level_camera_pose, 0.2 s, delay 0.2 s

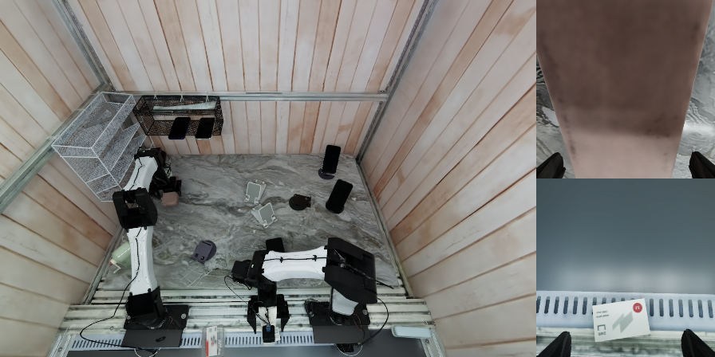R 4 817 85, 4 76 -65, -100 1 -5, 78. L -457 854 606, 0 100 -3, 98 1 18, 90. Camera 888, 0 77 64, 100 0 0
R501704271504576435400501495078 L386713401500600497598501518090

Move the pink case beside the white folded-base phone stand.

L385718404500600499598500519090
